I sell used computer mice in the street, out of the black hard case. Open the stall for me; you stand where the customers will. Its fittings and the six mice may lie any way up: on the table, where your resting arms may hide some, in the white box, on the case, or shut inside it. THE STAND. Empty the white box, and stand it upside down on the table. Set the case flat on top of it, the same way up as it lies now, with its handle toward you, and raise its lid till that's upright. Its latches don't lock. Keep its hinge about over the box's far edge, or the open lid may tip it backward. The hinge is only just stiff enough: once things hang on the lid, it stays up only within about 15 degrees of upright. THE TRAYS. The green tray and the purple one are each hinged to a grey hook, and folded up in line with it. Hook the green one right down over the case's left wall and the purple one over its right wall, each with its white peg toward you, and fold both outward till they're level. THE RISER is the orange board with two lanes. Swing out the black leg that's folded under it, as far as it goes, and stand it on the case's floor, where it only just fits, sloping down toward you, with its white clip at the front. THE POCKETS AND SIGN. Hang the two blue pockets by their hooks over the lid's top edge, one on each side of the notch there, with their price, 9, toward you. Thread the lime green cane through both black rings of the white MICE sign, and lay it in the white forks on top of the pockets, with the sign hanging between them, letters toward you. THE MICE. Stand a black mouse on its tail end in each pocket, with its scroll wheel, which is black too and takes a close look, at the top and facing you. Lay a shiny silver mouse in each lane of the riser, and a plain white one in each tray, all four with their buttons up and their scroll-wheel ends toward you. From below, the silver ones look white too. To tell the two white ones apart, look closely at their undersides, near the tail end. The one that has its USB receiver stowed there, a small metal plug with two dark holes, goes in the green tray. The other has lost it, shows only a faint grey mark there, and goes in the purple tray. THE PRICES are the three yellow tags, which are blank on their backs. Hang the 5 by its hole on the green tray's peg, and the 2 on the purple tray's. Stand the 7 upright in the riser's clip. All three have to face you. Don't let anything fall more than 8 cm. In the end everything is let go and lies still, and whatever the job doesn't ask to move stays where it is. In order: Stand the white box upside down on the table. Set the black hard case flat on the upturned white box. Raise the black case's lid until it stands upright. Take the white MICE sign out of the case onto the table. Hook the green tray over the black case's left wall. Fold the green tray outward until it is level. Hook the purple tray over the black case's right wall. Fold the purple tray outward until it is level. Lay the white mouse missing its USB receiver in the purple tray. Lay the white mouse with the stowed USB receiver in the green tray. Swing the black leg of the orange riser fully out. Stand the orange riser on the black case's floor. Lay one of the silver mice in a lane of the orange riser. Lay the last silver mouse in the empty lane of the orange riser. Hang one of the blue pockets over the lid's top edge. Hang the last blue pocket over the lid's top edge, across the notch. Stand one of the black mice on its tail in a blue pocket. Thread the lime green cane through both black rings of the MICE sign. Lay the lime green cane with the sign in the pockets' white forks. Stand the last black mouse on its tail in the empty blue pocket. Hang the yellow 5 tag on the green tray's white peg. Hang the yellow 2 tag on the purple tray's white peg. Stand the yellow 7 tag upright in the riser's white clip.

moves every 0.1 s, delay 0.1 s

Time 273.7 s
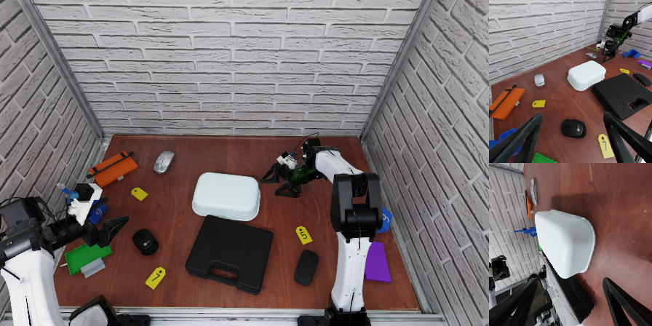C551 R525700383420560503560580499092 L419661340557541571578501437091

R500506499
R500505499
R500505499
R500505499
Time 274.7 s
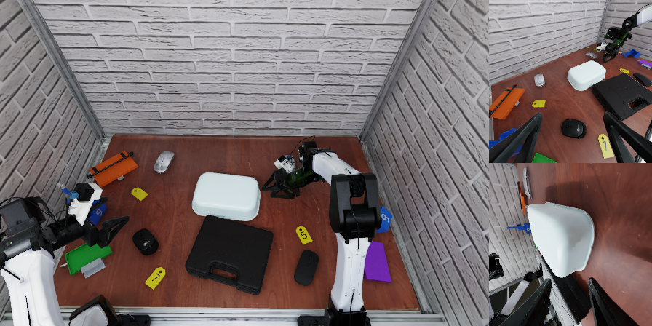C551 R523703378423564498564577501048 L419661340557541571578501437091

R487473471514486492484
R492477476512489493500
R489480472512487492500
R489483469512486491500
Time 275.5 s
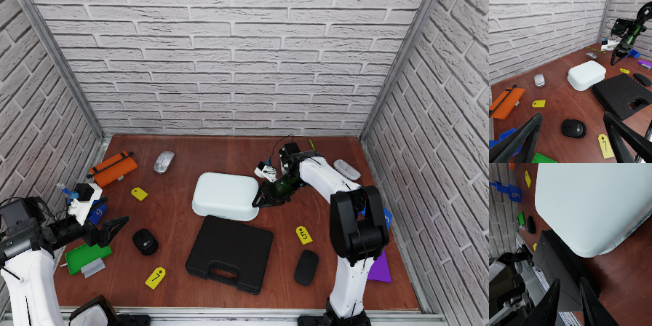C551 R513695361435575490569564533029 L419661340557541571578501437091

R491488472511487492500
R491490471512487491500
R495493477510490493500
R490493474511488492500
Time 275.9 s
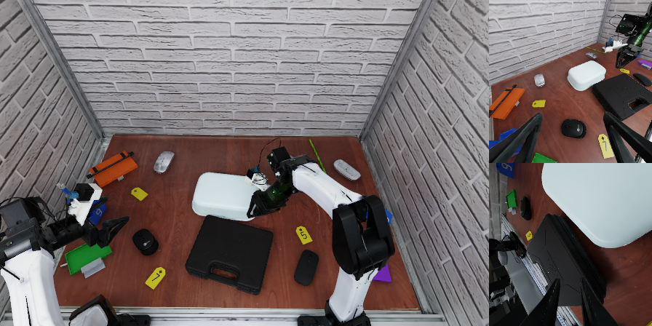C551 R509693352443581488568555548029 L419661340557541571578501437091

R490495472513487491500
R487498466514484489500
R484498464516482490500
R490497481513489493500
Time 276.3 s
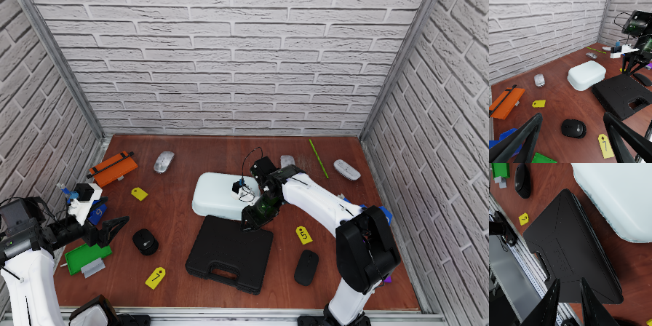C551 R504693340453587486563544564029 L419661340557541571578501437091

R492501483513490493500
R490503480514488493500
R493502484512491494500
R488501480513489495500
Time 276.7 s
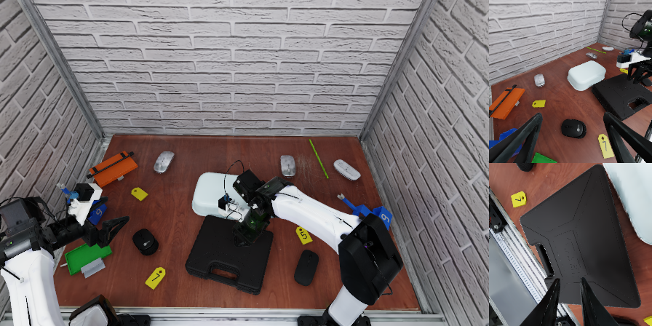C551 R500696330463592488556532577029 L419661340557541571578501437091

R487503481514489494500
R491502487512492495500
R488503484512491495500
R489504488512493496500
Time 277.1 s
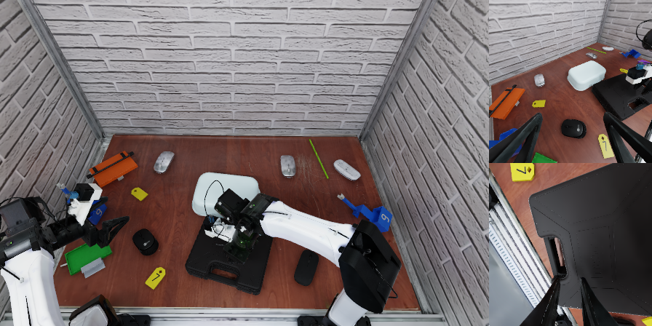C551 R496698321472596491545521587029 L419661340557541571578501437091

R489505487512493496500
R492503491509495498500
R493502496508497498500
R494503498508498499500
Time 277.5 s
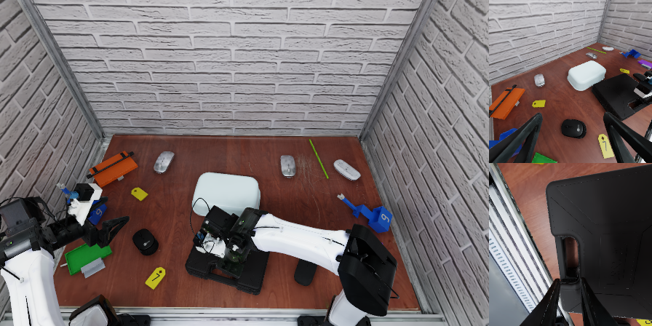C551 R493700315478597496536512593029 L419661340557541571578501437091

R494504496507498498500
R493504495506498499500
R494504497505499499500
R495505499505500499500
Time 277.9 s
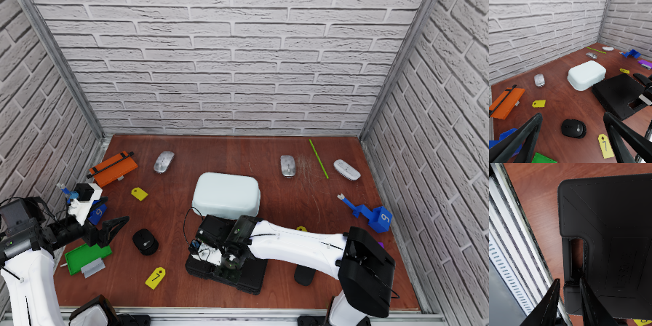C551 R491701312480598499531507595029 L419661340557541571578501437091

R495506498504500498500
R495507498504499498500
R496506499504500499500
R497503502503501500500
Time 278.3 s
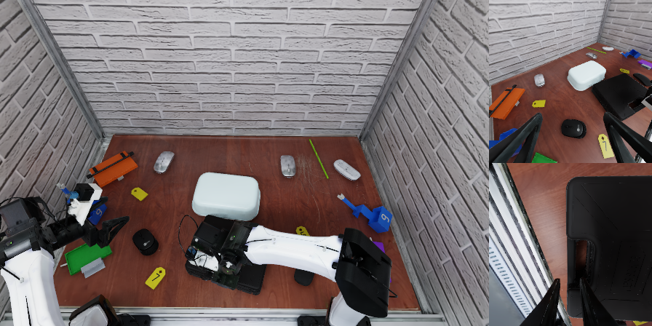C551 R490702310482598501528504596029 L419661340557541571578501437091

R497501504502502500500
R498501504
R498501504
R497500504502502501500
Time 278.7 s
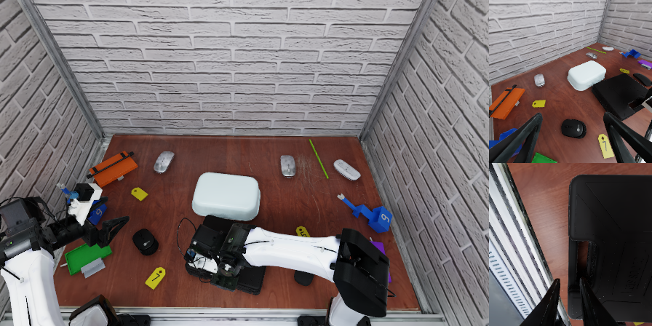C551 R490703310483599502528503596029 L419661340557541571578501437091

R497499504
R498499503
R498500502
hold
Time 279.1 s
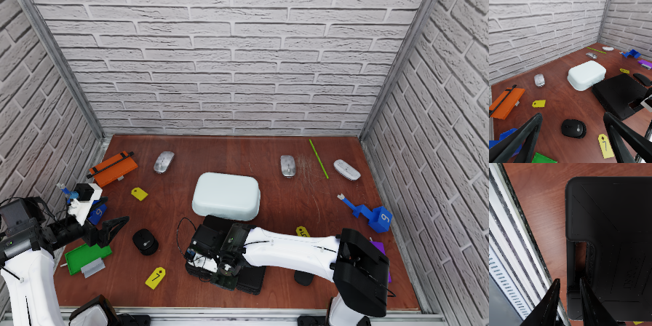C551 R490703310483598504529502596029 L419661340557541571578501437091

hold
hold
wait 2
R498510501
R497518502500500501500
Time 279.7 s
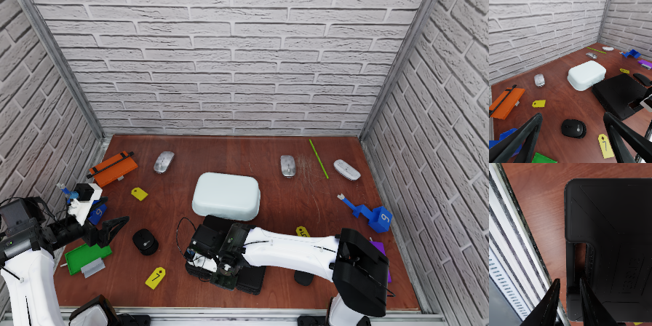C551 R490703311483598504529501596029 L419661340557541571578501437091

R498519501
R500521501
R498518501
R497518502
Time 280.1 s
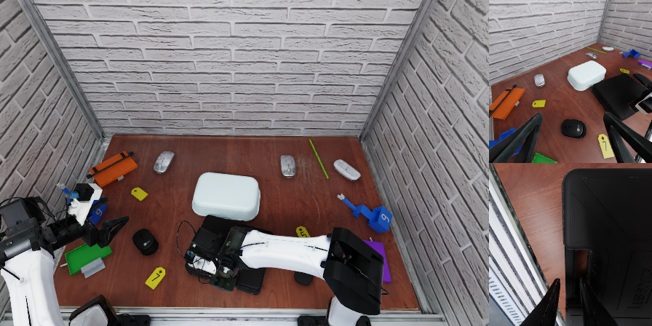C551 R489708311482598504529501596029 L419661340557541571578501437091

R499514501
R500512501
R500510500
R501512500
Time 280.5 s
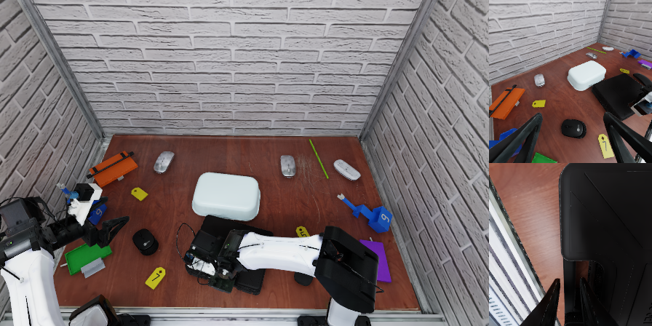C551 R488712311482598505529501596029 L419661340557541571578501437091

R502513500
R502513500
R502511499
R502508499
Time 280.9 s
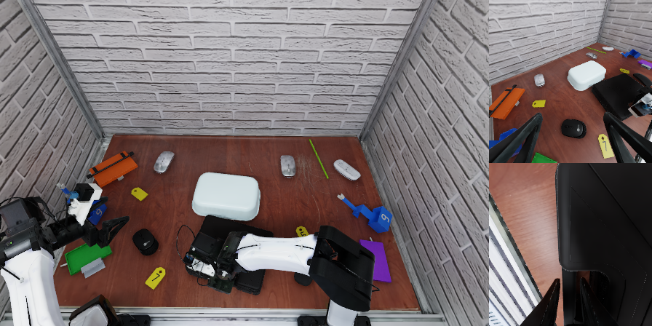C551 R487715312481598505529501596029 L419661340557541571578501437091

R503506499
R503504499
R504504499
R504504499
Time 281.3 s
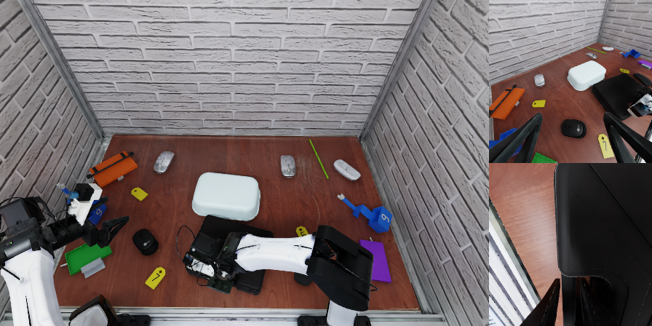C551 R487715312481598505529501596029 L419661340557541571578501437091

R505504499
R504504498
R503503498
hold
hold
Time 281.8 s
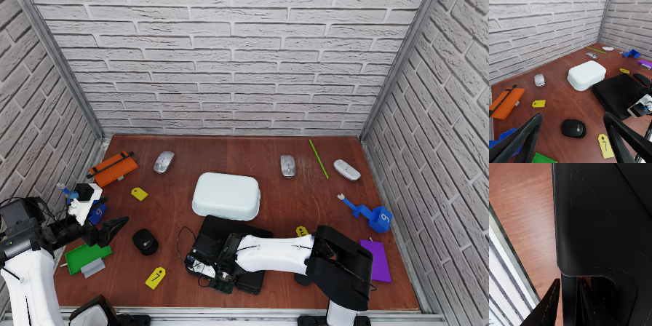C551 R488716311482598504529501596029 L419661340557541571578501437091

hold
R500500500501500500471
R500500500501500500471
R500500501501500500486
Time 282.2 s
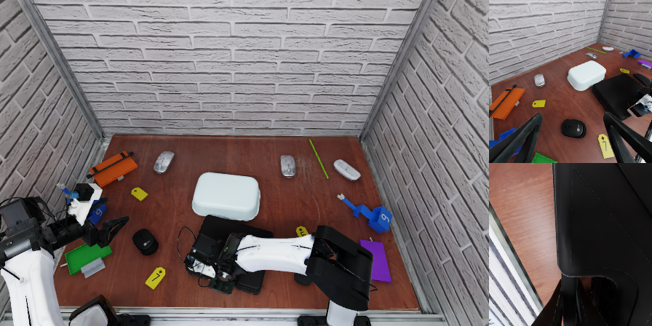C551 R488716311482598504529501596015 L419661340557541571578501437091

R500500501500501500486
R500500500500501500485
R500494500
R500487500
R500473500
R499459501
R500445501
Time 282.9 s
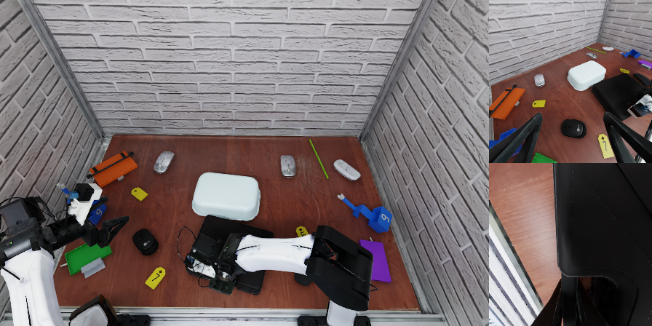C551 R488716311483598504529502596015 L419661340557541571578501437091

R498434503502500503490
R495441506504500505490
R491449510507500508490
R489458512508500509490
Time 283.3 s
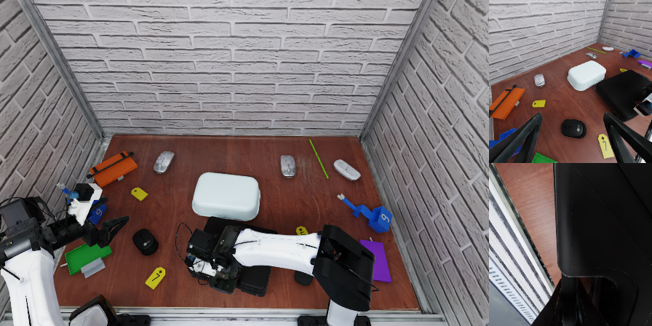C551 R491709308490599497530506595015 L419661340557541571578501437091

R488463513509500509490
R487463513509500510490
R486463514509500510490
R486465514509500510490
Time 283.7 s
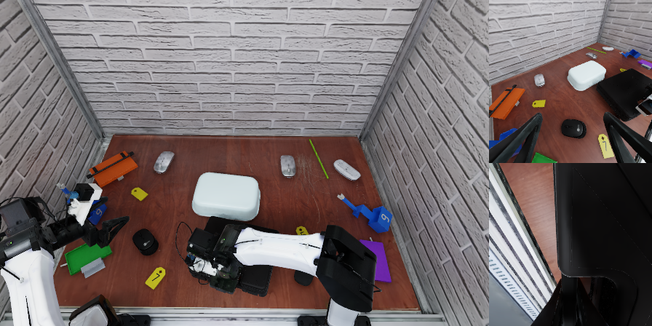C551 R491707308490599497530506595015 L419661340557541571578501437091

R487472513508500509490
R493485510507500505490
R498497506504500501490
R500504503
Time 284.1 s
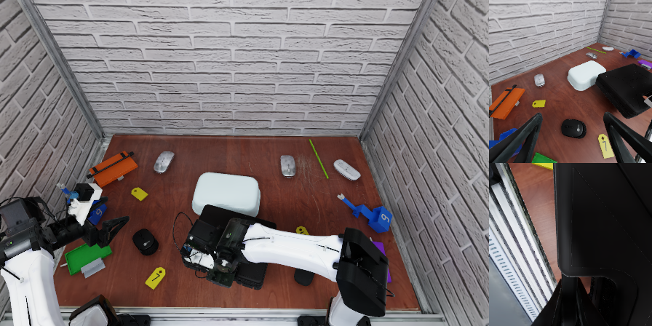C551 R488698311481598503530502595015 L419661340557541571578501437091

R499505501
R499505500
R499504500
R499504500
R499504500
R499504500
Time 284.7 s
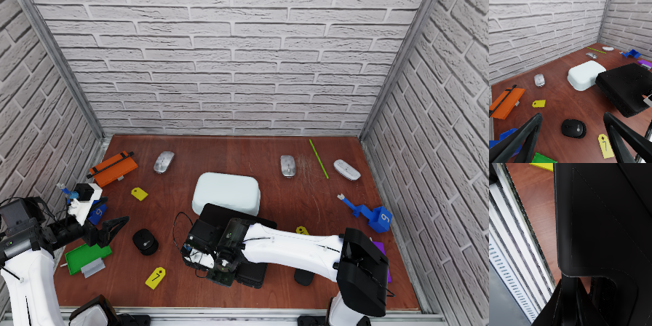C551 R488698311481598505530501595015 L419661340557541571578501437091

R500504499
R500504499
R501505499
R501505499
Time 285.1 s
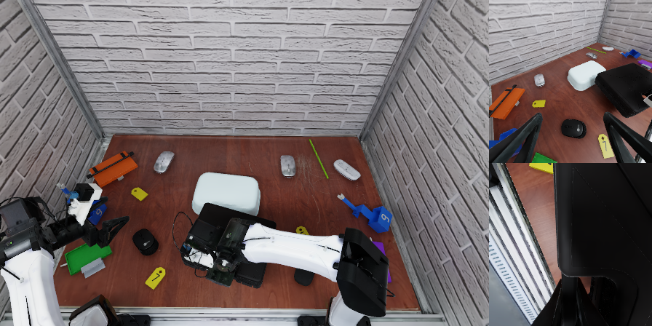C551 R487698312481598505530501595015 L419661340557541571578501437091

R502504498
R502502499
R501501499
hold
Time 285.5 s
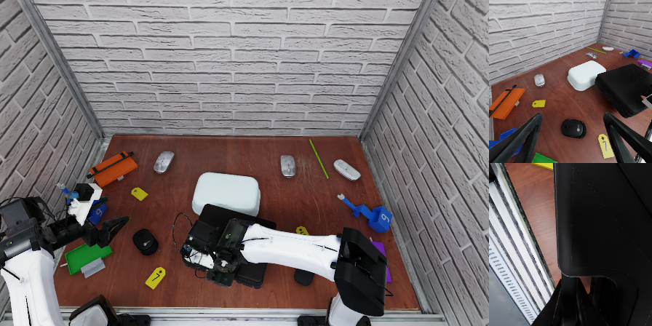C551 R488699312482598505530501595015 L419661340557541571578501437091

hold
R500489514500498500490
R499478529500495500490
R498474541500493500490
R495473549500493502490
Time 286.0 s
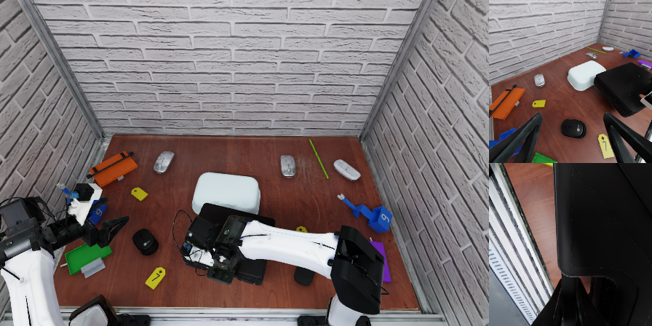C551 R488698315484599504527501596015 L419661340557541571578501437091

R496478538500492502490
R497486532498491501490
R499491532496490500490
R497491528496491501490
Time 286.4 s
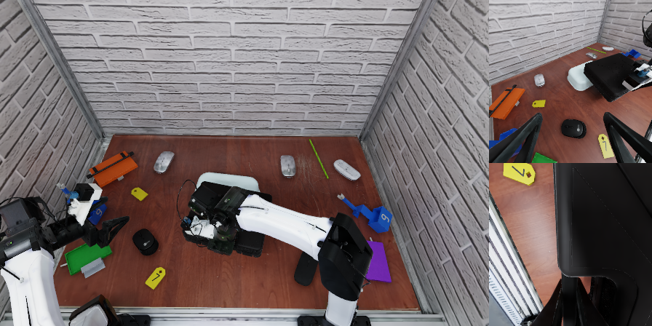C551 R487694331484599505523498597015 L419661340557541571578501437091

R494490533497491503490
R494488537498491504490
R493487532498492505490
R493489531498492506490
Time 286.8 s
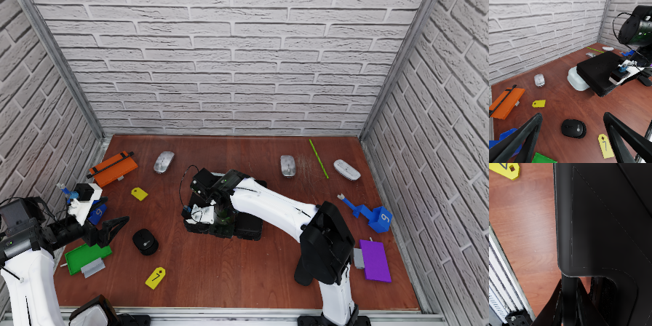C551 R487695342487599503515500599015 L419661340557541571578501437091

R494491526498492505490
R494491523497493505490
R492491518498494506490
R493494510498496506490
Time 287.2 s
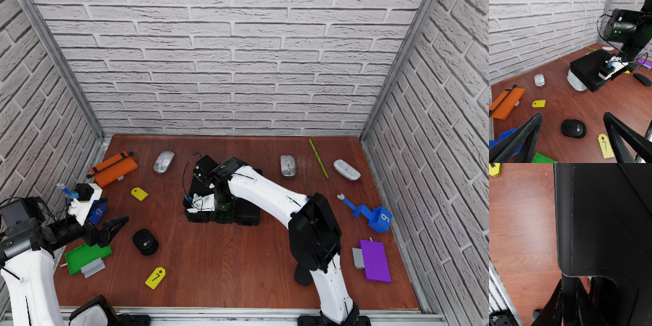C551 R487696352487599502509500600015 L419661340557541571578501437091

R493495504498498506490
R492497501498499507490
R492498501498500507490
R492499501498500507490
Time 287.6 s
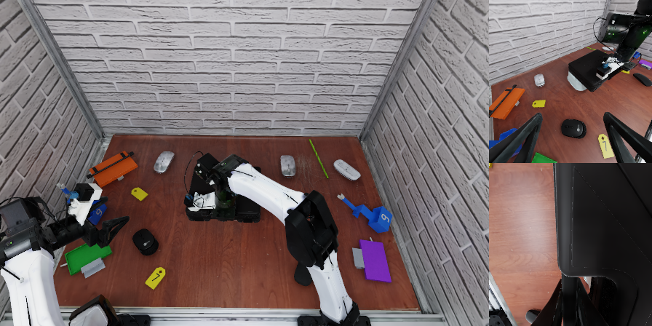C551 R487697354488599501506500600015 L419661340557541571578501437091

R492501500498500507490
R492503500498500507490
R492504500498501507490
R494502498497501506490
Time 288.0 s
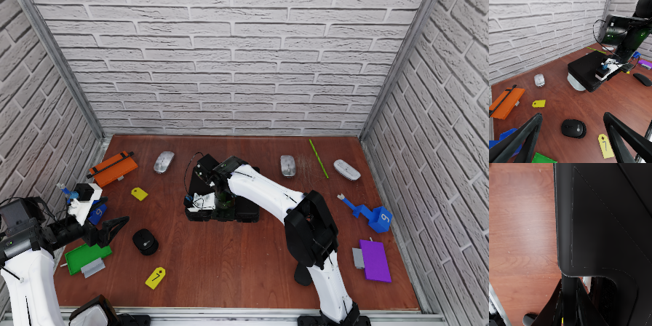C551 R486699355486599502505498600015 L419661340557541571578501437091

R496500496496501505490
R498499495495501504490
R498499494495501504490
R498499494495501504490
R498499494495501504490
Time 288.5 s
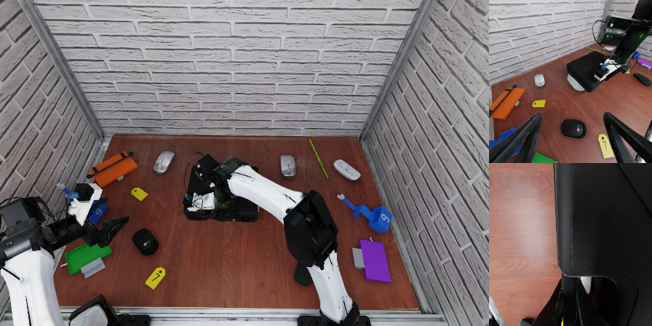C551 R485700355485599503505498600015 L419661340557541571578501437091

R498499495496501503490
R499499495496500502490
R499499495497500502490
R500499496
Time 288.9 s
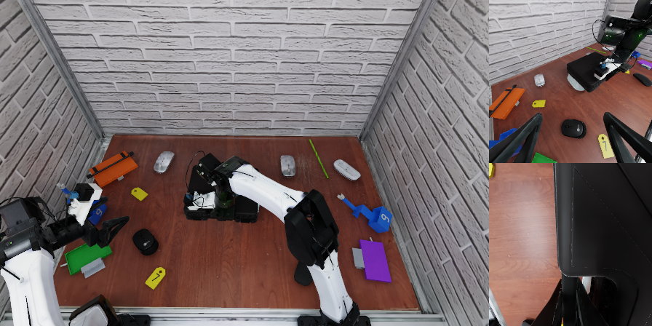C551 R485700355482598501506500600015 L419661340557541571578501437091

R500500497
R500500497
R501499497
R501500497
R501499497
R500499497
R500499497
R500500497
R501500498
R501500498
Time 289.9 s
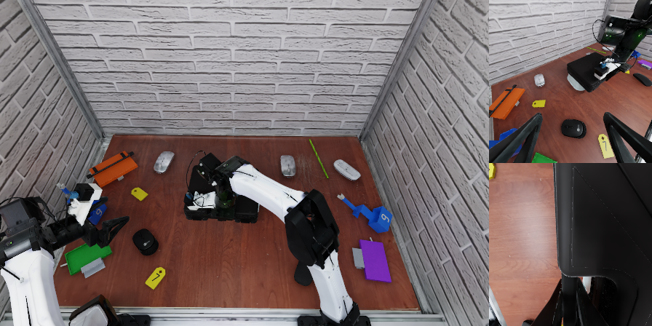C551 R485700355482598500506501600015 L419661340557541571578501437091

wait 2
R500500499500500499515
R500500499500500500515
R500500500500501500513
R501503500
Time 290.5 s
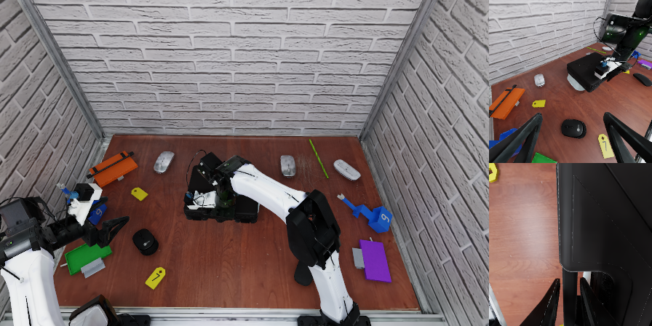C551 R485698355480598501506500600029 L419661340557541571578501437091

R502507499
R502509499499500497500
R504500499499500497500 L504510506493499502500
R505492499499500497500 L508520512487498505500
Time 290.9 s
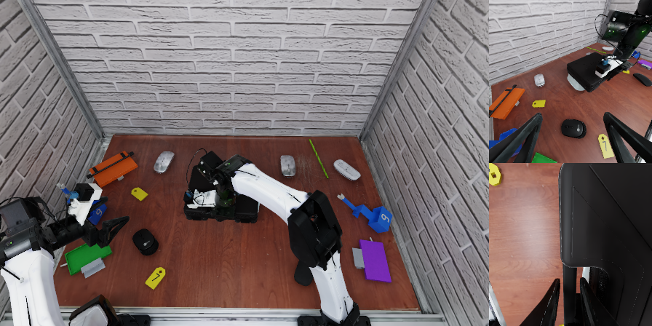C551 R485697355479598502506500600029 L419662340557541571578501437091

R509477499 L510526517483496507500
R511464500500501499500 L506527519482492509500
R511464499 L500523518485490509500
R524469494502504503500 L502522521487487511500
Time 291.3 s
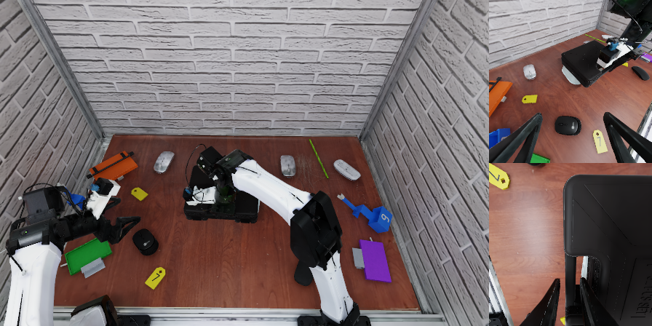C551 R485691355480598501506500600029 L425669343556555562576495436091

R536471492504508507500 L505520524489485513500
R534477492504508507500 L504514522492486512500
R530478497507510512500 L505512526495482512500
R526484500508511515500 L509510529498478513500
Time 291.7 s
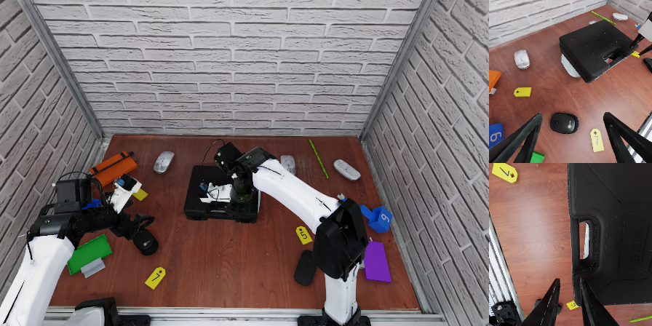C551 R496683352476597505513498599029 L430676347546569555580494441091

R521493499506509512500 L509505526501482511500
R522488501508510513500 L513501526505478509500
R522484504510511515500 L515498527509474509500
R519489501507509513500 L515496523510478506500
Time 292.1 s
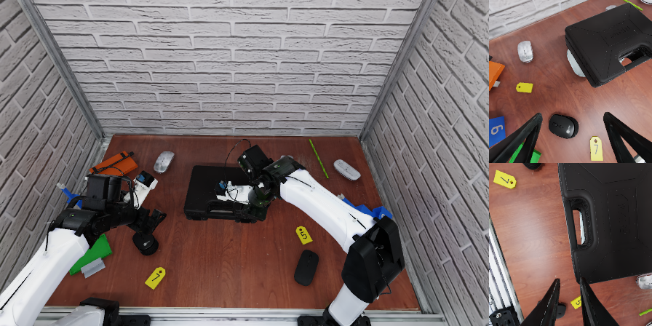C551 R506681349467593513524495597029 L437680351531576557587502450091

R523485502508510514540 L517495520513476503500
R524484502509510516540 L516493518516473501500
R520490500507508512540 L516494513514479500500
R523486501508510513524 L518495509516479497500
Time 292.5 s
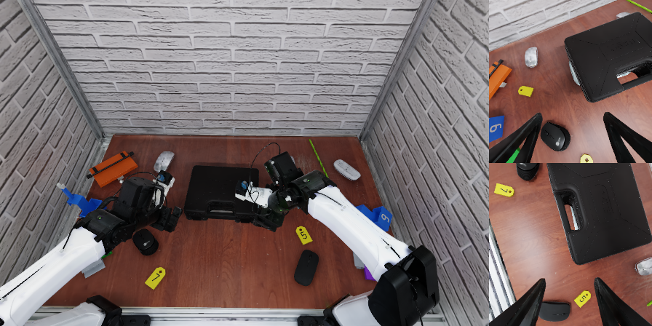C551 R517678347458588523536492593072 L448680353520572566592510461091

R524484502509510515515 L516494507519477494500
R520489500507508513500 L514494505517481495500
R524486500508509513500 L516495501517482492500
R525484500509509515500 L515495500520480489500
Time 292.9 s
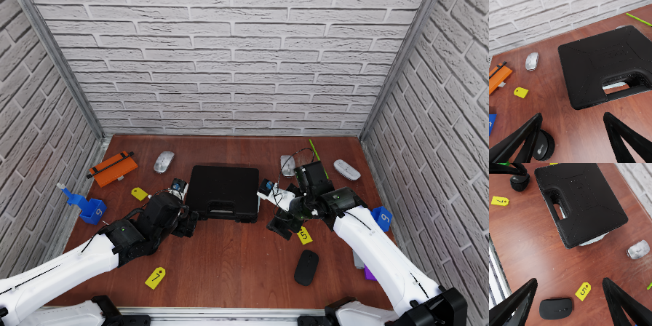C551 R526675346452580535547490588091 L456681352513564576595512473091

R520489499507507512500 L513496499517484491500
R522487499507507512500 L514505496517485489500
R521485499508506513500 L512509496518484486500
R521489498507506512500 L511511494517486487500
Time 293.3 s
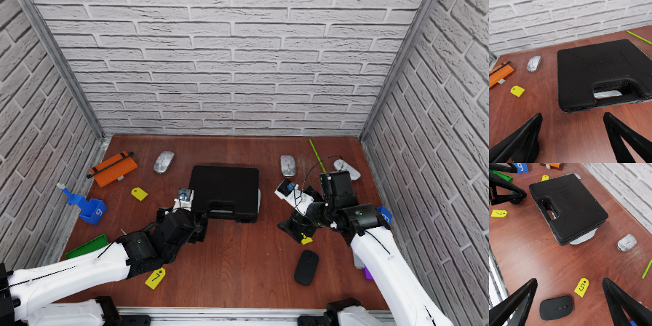C551 R535671344447572545558491581091 L463684350509553584598509483091

R526487496508506513500 L506503497513489490500
R527485495509506514500 L499489505511489491500
R521488497508504512500 L496485507509491492500
R519488495508503511500 L495490505507493495500
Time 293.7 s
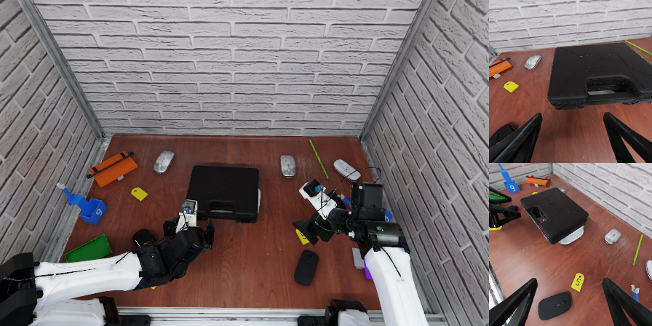C551 R547668343446561558570494571091 L466688347508546589599504489091

R516489493507501511500 L495493504505494497500
R520490493506503511500 L495495503505495498500
R511493494504500509500 L495497502503496499500
R505494494504498508500 L497500501502498500500
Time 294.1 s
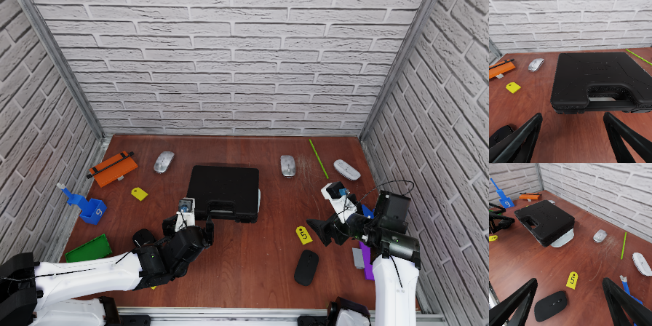C551 R556665342447552567577496564091 L466686349506541591600501493091

R505495495504498507500
R507496495503500507500 L499502499
R507497496503500506500
R504498496502499506500
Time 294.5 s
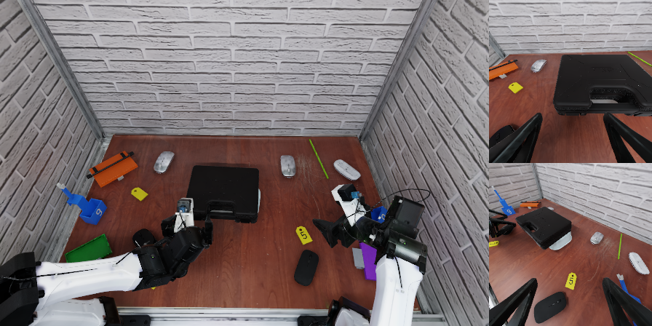C551 R559663341445546570578498562091 L465686349504540592600501495091

R504499497502499506500
R504499497501499506500
R505499497501500506500
R503499497501499505500
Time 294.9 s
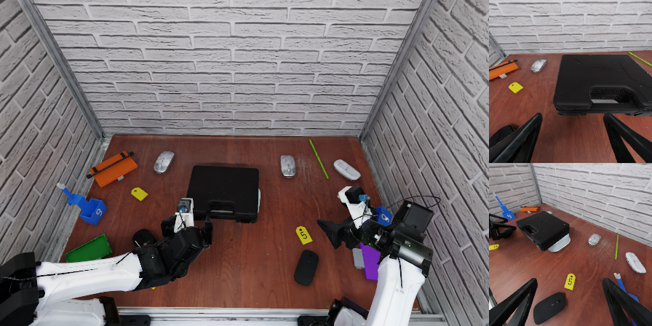C551 R561662340446542573580499561091 L465686349504540592600501495091

R501499499501499504500
R498499499501498503500
hold
hold
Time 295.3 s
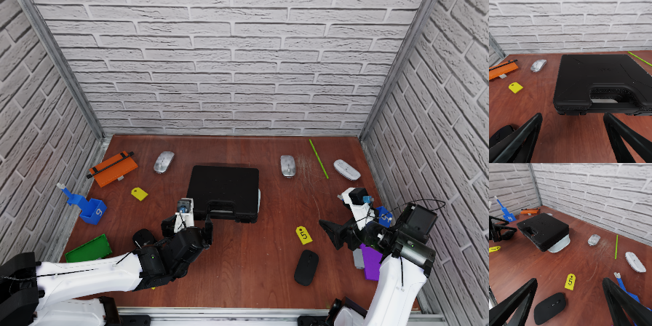C551 R562662339445540573580500560091 L465686349504540592600501495091

hold
hold
hold
hold
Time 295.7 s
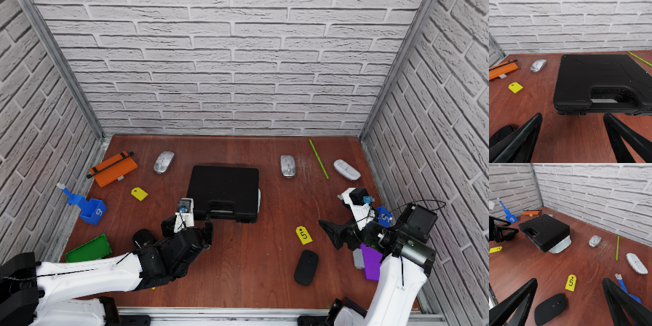C551 R562661339444539573579501561091 L465686349504540592600501495091

hold
hold
L501504509
L501508519
